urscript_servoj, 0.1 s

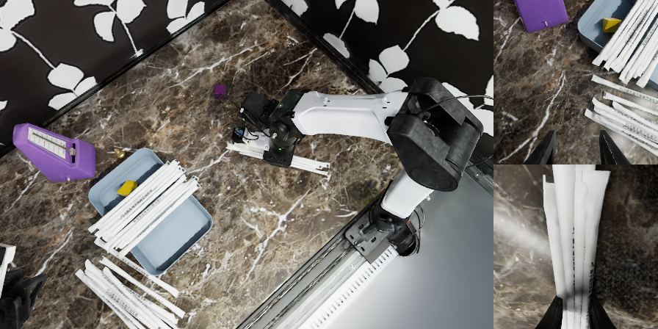R joints 17 101 58 -47 0 -18, 282 -220 13, -1 0 -100, 56 -83 0, 28. L joints 20 102 83 -58 32 67, 384 345 141, 34 -45 -82, -78 -62 1, 43. Camera 138 13 781, 22 -20 -96, -65 -76 0
servoj([0.2923, 1.7667, 1.0161, -0.8125, 0.0082, -0.3142]) # right
rq_move(178) # right
servoj([0.3558, 1.7880, 1.4503, -1.0103, 0.5501, 1.1656]) # left
rq_move(136) # left

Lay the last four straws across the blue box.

servoj([0.2936, 1.7242, 1.0682, -0.9111, 0.0130, -0.3235]) # right
rq_move(187) # right
rq_move(135) # left
